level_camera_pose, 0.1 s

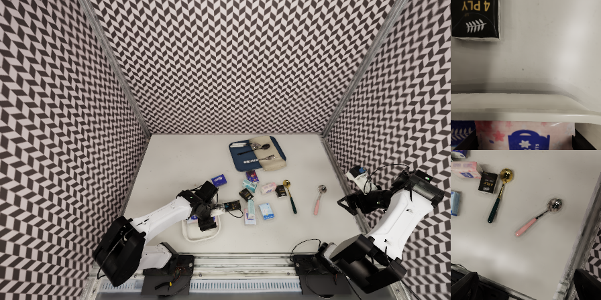R 463 652 298, -20 88 44, 92 2 38, 89. L -70 835 286, 25 97 7, 21 2 -98, 68. Camera 885, -1 77 63, 100 1 0
R616663324480588544592502538089 L483709322525597507521502402068

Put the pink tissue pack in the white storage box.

R616663324480587544592502538089 L482710320524597504521499402080
